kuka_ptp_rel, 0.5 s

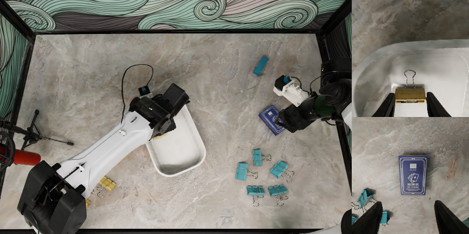R joints -10 107 86 -62 -11 -43, 377 -337 99, 15 15 -98, 56 -82 -4, 67. L joints -38 122 95 -56 -12 -59, 363 63 46, 22 9 -97, 36 -93 0, 44. Camera 166 -4 753, 30 1 -95, 0 -100 -1

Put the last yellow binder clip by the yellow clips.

R: PTP_REL {A1 0.01, A2 -0.17, A3 -0.29, A4 0.19, A5 0.15, A6 -0.35}
R: GRIP(66.8)
L: GRIP(45.1)
